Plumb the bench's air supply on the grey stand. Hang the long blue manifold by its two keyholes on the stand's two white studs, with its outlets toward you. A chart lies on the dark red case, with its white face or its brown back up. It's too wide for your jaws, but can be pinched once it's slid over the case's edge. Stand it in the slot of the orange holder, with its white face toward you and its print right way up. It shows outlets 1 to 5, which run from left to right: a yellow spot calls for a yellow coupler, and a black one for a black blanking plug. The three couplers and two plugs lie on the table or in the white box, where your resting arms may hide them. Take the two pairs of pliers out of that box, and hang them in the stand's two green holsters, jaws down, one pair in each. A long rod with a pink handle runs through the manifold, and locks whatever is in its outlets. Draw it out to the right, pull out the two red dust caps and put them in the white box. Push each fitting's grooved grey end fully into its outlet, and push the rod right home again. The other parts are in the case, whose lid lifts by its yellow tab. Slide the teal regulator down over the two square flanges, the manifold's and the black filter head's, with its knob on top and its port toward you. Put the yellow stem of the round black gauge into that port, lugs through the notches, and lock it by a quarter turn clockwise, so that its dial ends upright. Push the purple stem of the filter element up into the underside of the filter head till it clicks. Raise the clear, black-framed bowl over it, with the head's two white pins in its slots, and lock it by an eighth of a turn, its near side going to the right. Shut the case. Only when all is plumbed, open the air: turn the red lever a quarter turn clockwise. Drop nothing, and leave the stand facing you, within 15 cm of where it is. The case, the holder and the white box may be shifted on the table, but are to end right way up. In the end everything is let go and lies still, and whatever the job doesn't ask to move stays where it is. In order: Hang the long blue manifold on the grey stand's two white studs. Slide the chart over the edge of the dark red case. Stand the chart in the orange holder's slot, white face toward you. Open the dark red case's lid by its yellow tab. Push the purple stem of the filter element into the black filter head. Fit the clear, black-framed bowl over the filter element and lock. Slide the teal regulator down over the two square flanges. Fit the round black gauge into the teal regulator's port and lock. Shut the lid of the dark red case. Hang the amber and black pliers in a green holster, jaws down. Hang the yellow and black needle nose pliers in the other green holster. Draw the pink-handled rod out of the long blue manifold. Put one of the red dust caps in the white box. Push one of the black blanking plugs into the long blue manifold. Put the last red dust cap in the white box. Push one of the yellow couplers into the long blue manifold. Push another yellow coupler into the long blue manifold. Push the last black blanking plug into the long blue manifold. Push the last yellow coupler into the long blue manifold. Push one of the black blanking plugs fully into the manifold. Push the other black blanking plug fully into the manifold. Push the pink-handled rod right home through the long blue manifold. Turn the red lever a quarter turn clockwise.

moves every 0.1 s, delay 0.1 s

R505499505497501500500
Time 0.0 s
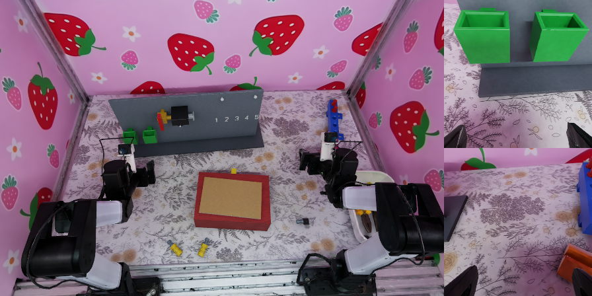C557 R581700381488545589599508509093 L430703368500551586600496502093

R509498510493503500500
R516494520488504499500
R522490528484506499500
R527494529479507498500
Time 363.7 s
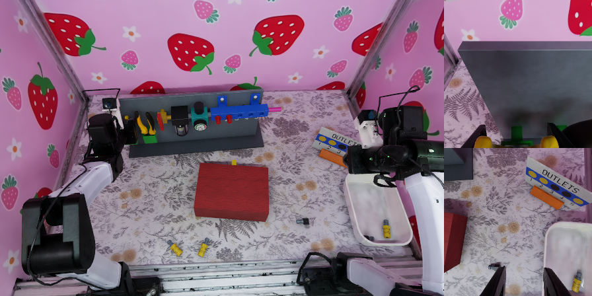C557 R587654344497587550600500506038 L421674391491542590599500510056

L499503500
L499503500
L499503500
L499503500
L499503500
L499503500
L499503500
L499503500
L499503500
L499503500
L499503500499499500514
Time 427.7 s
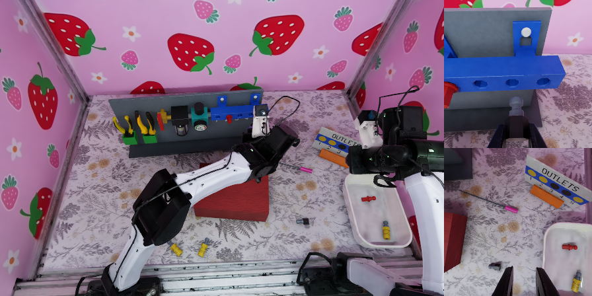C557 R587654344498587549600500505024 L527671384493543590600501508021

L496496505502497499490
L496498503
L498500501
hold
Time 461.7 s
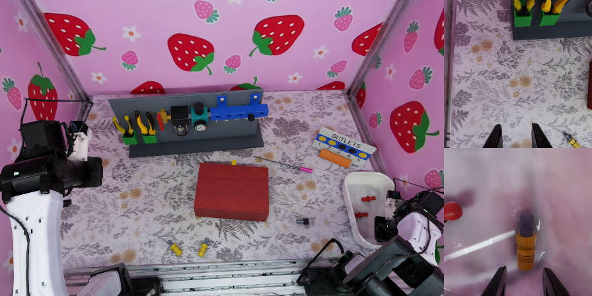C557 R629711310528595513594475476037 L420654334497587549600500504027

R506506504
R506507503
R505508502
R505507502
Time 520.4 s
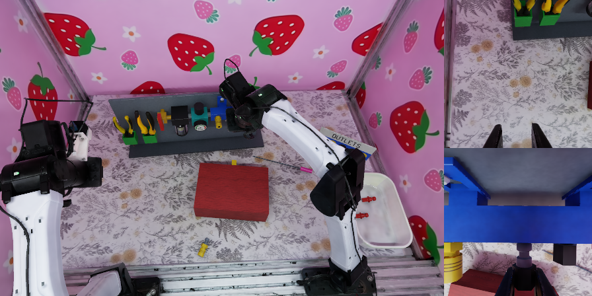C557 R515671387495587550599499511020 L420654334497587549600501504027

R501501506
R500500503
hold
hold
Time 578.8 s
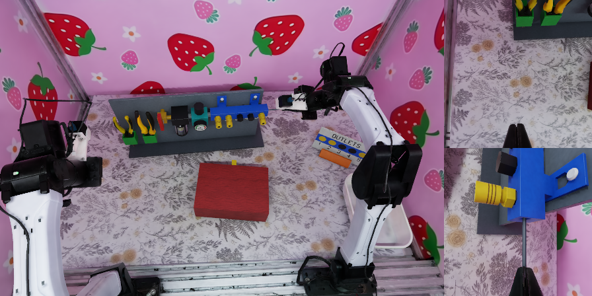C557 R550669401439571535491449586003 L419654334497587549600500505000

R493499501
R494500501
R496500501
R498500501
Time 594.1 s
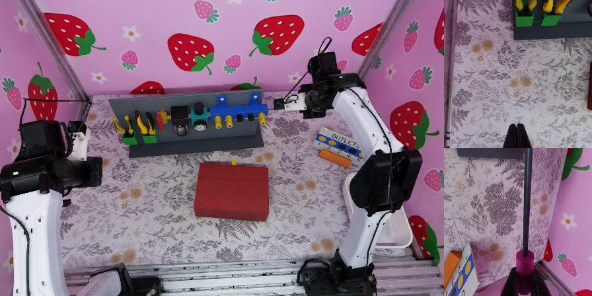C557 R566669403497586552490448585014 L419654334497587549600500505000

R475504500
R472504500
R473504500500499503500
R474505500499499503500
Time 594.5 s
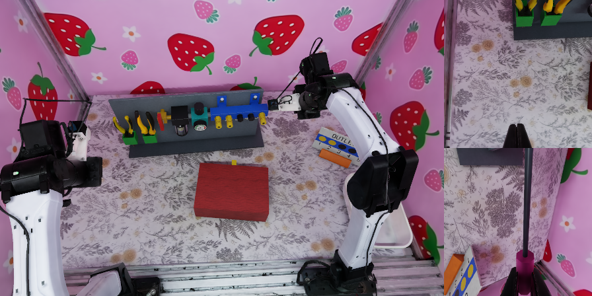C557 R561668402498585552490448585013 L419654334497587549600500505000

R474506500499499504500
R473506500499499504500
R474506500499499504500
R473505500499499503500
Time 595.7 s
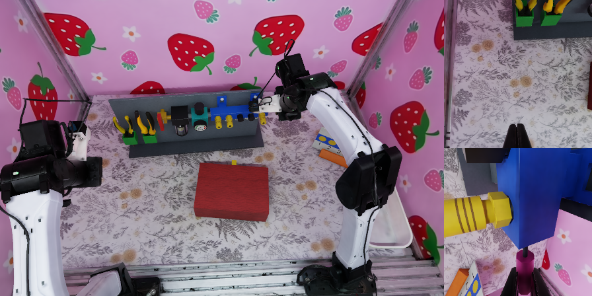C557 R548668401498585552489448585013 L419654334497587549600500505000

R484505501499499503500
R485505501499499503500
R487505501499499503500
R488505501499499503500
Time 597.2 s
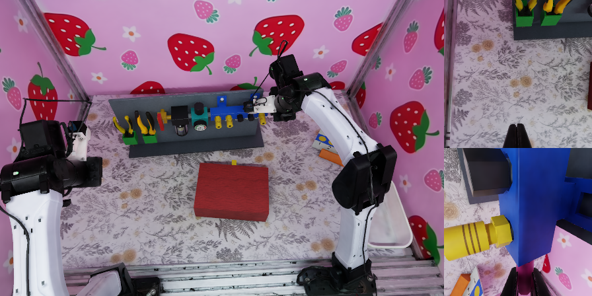C557 R544669401497586552490448585013 L419654334497587549600500505000

R497502501
R497502501
R497501501
R497501501
R497501501
R497500501
R497500501
R497500501
R497500501
R497500501
R497500501
R498500501
R496501501
R494502500
R494502500
R495502500
R495502500
R494502500
R495502500
R495502500
R495502500
R495502500
R494502500
R495502500
R495502500
R495502500
R495502500
R497501500
R500500500500500500500
R502500500
R502500500500501500519
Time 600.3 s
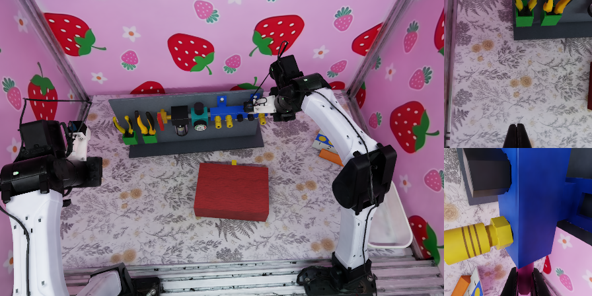C557 R544669401496586551491448585013 L419654334497587549600500505000

R502500500500501500519
R505499499500501498512
R515500495498503495500
R517500495498504495500
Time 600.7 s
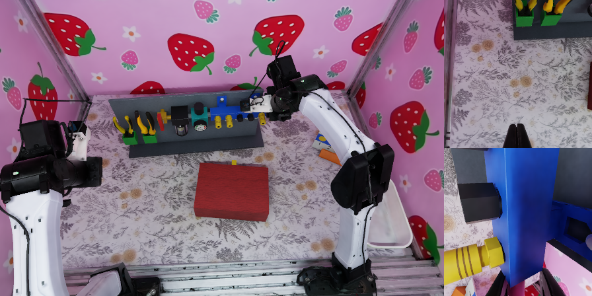C557 R540670402491584553490446584031 L419654334497587549600500505000

R516500495498504495500
R515500495498504495500
R513499494498503496500
R510499495498502497500
R507497496
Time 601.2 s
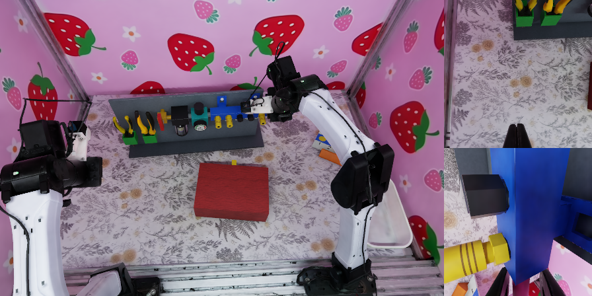C557 R542671401494585552490448585031 L419654334497587549600500505000

R505496498
R503495499
R501495500
R499494501
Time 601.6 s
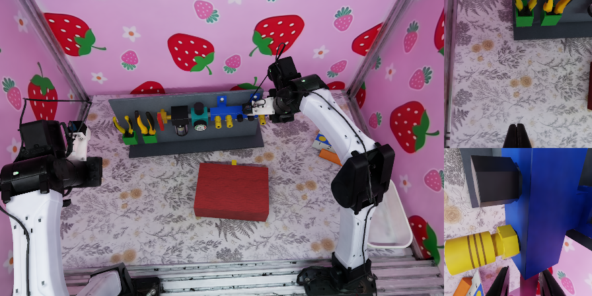C557 R543671400496586550490450586031 L419654334497587549600500505000

R499494501
R499494501
R499495501
R499495501
R499495501
R500495501
R500495501
R500496501
R500498501
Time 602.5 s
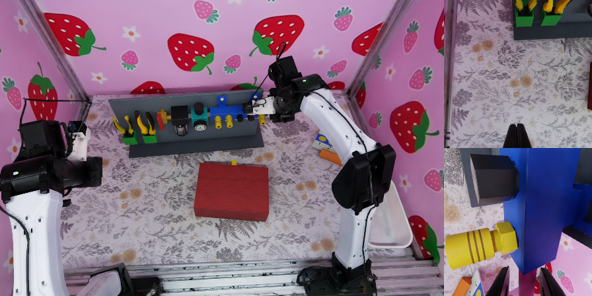C557 R544670400496586551490449585031 L419654334497587549600500505000

hold
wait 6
R499496499 L505501503505500501500
R499492496 L509502507509500501500
R500481489 L517504516518500501500
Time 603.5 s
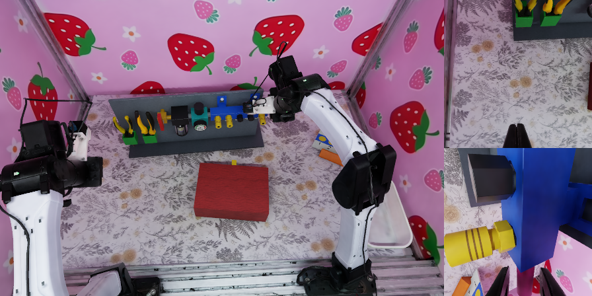C557 R544669401495585552490448585031 L421655334498586551600500504000

R501473481 L522503525527498501500
R514468470498508504500 L524501533533497502500
R527469463496516508500 L522495538536495501500
R540478456494526514500 L518489541538493501500
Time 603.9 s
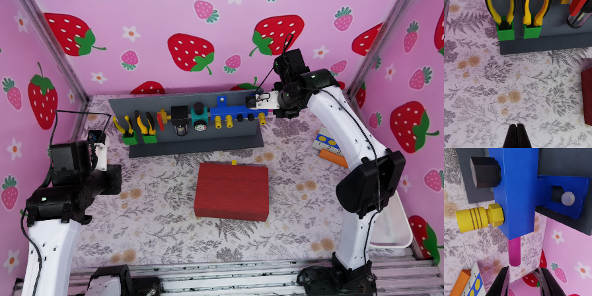C557 R546657396494583556497444583031 L431661339499573568600501500000

R549491453491533518500 L515486541538492500500
R550504451489537521500 L515484538537492500500
R545508452489538523500 L513480536537491499500
R537510450490538525500 L513478533535492498514
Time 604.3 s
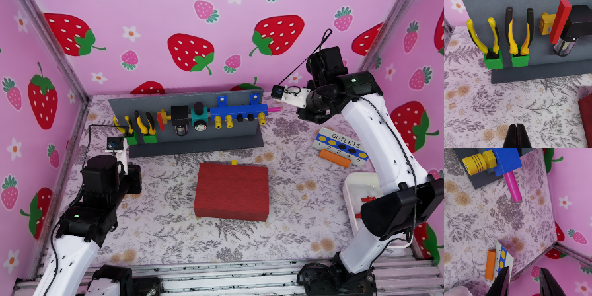C557 R564649383498583556536448578031 L439666348497552586600504501000

R534510449491538526500 L512477531533492498507
R530512448492538526500 L513477529531493498506
R527514448492538526500 L514479528529494497500
R522518448492539527500 L515481526527494497511
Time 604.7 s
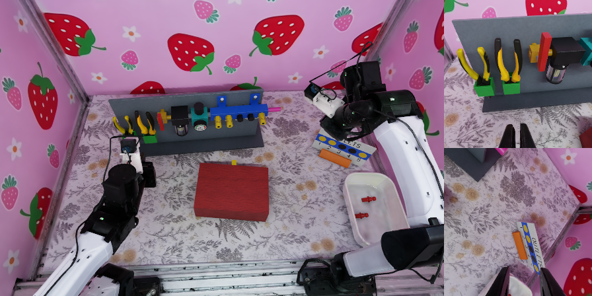C557 R576647369499584555569461560031 L445666355495533594600504504006

R520521448492539527500 L516481525526495498510
R516524449492538527500 L518478525526495498516
R513524451493536526500 L518479525525495498511
R507523462493529521500 L511478529522496497510
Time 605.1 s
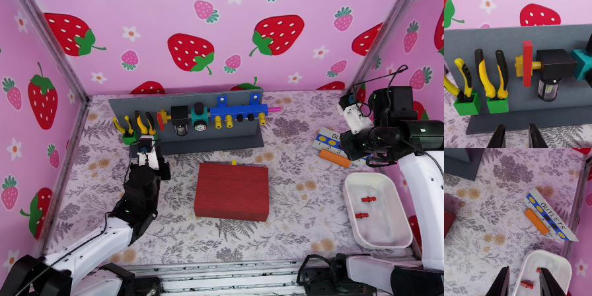C557 R586649351500584555596484523031 L453670365493516598600504506027

R503521472493522517500 L504476532519496497505
R499518486493512512500 L499470527516497496500
R498518493493507508500 L496467522514497496500
R496516496493503505500 L495473511511498497500
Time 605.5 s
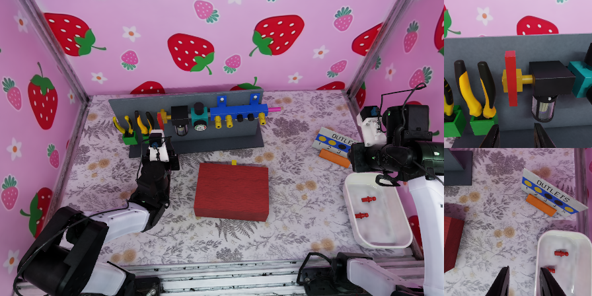C557 R588650345500584555600496506031 L455668373491506599600502509031

R495516497493501504500 L497483506507499499500
R496515497494500503500 L498490503504499500500
R496515497494500503500 L498492503503499500500
R497514497494499502500 L497492503503499500500
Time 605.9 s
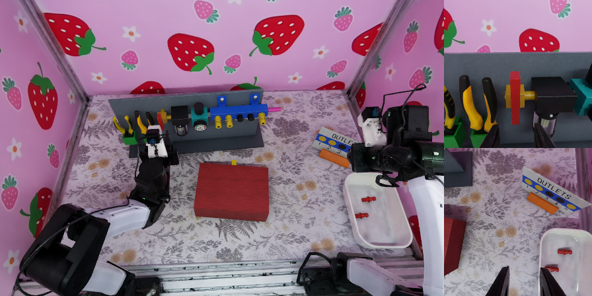C557 R587652345499585553600499505031 L455666374491503600600501509031

R498509499496499501500 L498492503503499500500
R499506500 L498493503503499500500
R499503500 L498495502
L498498501
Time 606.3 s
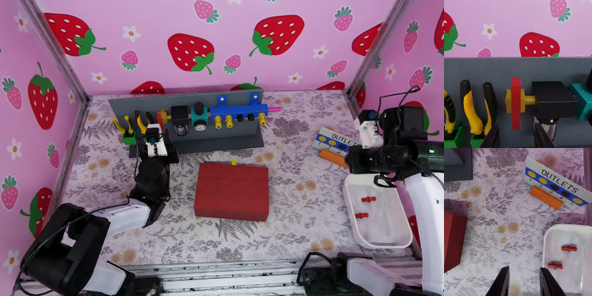C557 R587654344498587550600500505031 L455664375490501600600501510031

hold
hold
hold
hold
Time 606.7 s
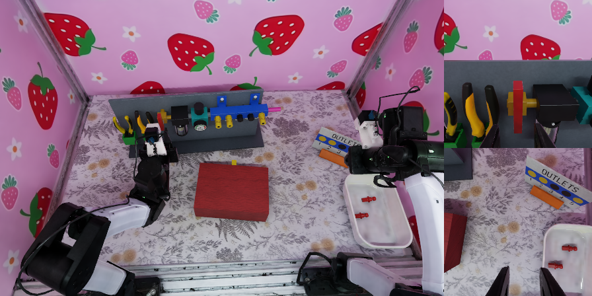C557 R587654344498587550600500505031 L454664375490500599599501510031

hold
L500501507
L499501513
L499500516
L500500511
L502499508
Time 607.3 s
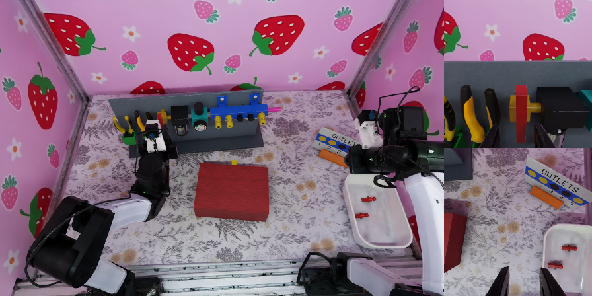C557 R587654344498587550600500505031 L453664379488500599599501512031

L503500507
L502500509
L502500509
L502499510
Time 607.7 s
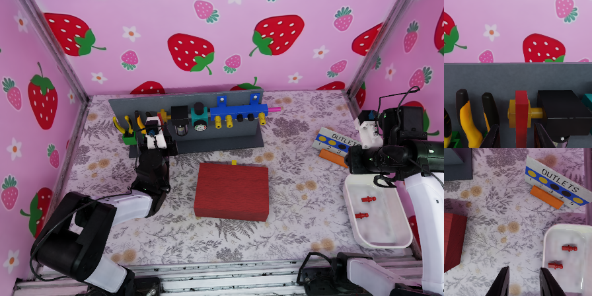C557 R587654344498587550600500505031 L453664382488501599599501512031

L502499509
L503499506
L503501503
L503501501
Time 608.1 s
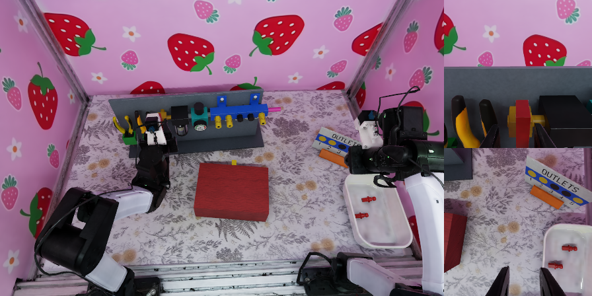C557 R587654344498587550600500505031 L453664384488500599599501512031

L503501501
L503500500
L503500500
L502500500
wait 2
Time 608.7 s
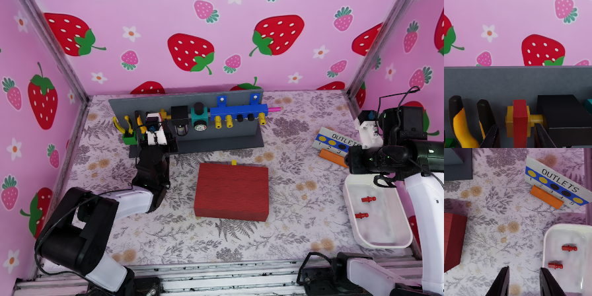C557 R587654344498587550600500505031 L453664384489500599599501511031

hold
L500501500499499500494
L500501500499499500494
L500501500499499500488
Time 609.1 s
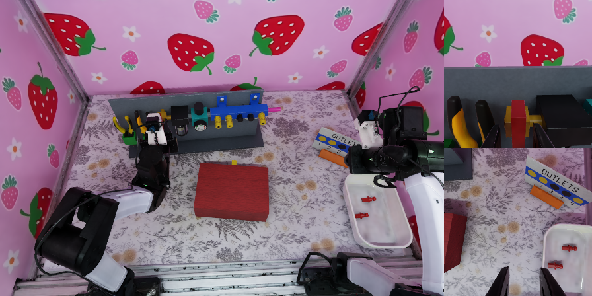C557 R587654344498587550600500505031 L453664384490500599599501510026

L500502500499499500488
L500501499500499500488
L500500499500500499491
L500500500500500499492
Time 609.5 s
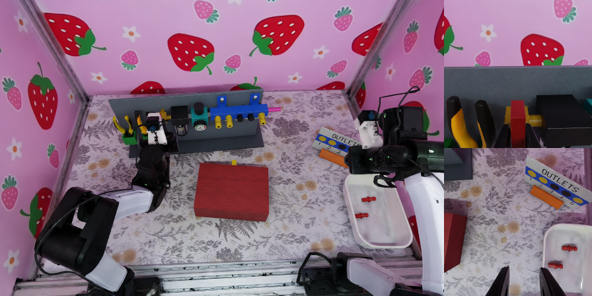C557 R587654344498587550600500505031 L454664384490501599599501510011

L499500500500499500494
L499500500500499500495
L499500500500499500495
L499500500500499500504
hold
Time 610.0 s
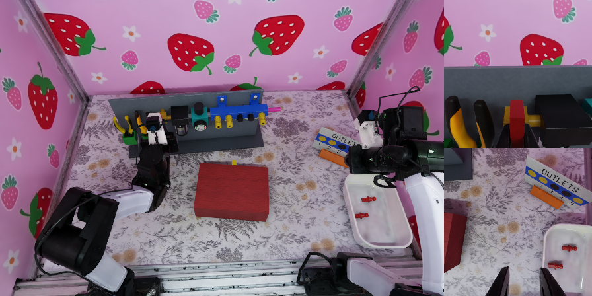C557 R587654344498587550600500505031 L454664384490501599599501510010

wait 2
L500500500500500503500
L500500500500500505500
L503500500499500512500
L505500500498500520500
L505501500497500526500
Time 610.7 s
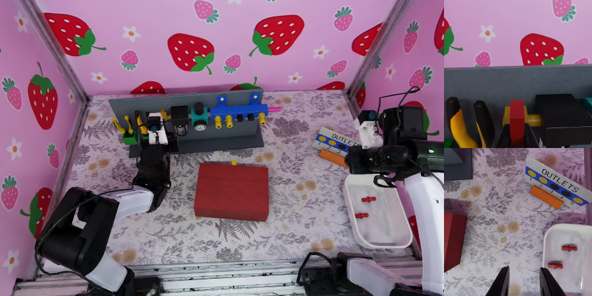C557 R587654344498587550600500505031 L454664384490501599599507510010

L504501500497499529500
L504502500497499531500
L505502500497499532500
L504502500497499532500
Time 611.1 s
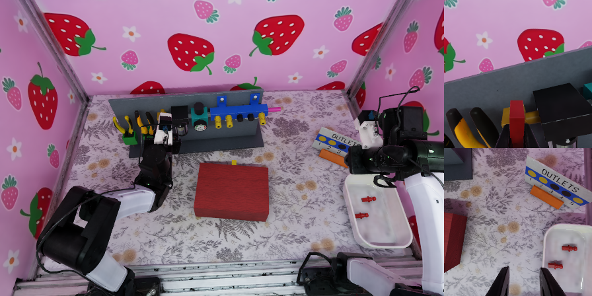C557 R587654344498587550600500505031 L456664384489501599594533510010

L504503500497499532500
L504503500497500532500
L504503500497500533500
L504504500497500533500
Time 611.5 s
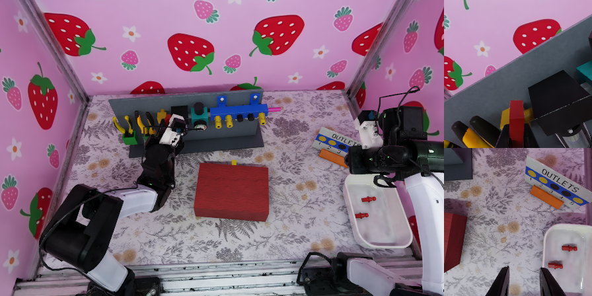C557 R587654344498587550600500505031 L457665384489501599581558508010

L504504500497500533500
L504504500497500533500
L504504500497500532500
L504505500497500532500
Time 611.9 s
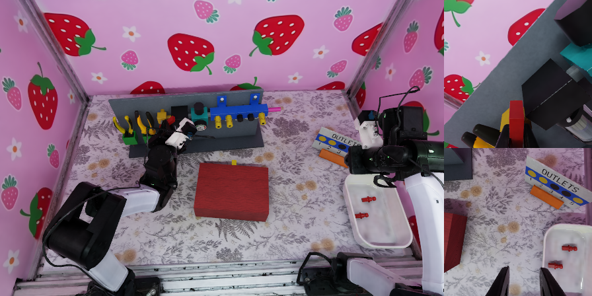C557 R587654344498587550600500505031 L458667384489501599561579506010

L503505500497500532500
L502505500498500532500
L502505500498500532500
L503505500498501532500
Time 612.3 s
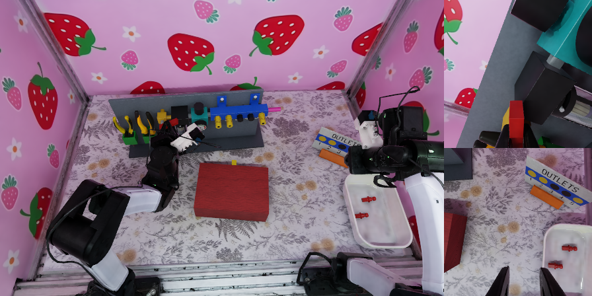C557 R587654344498587550600500505031 L459668385488501599535594503010

L503505499497501532500
L503505499497501531500
L502505499498501530500
L502504499499502525500
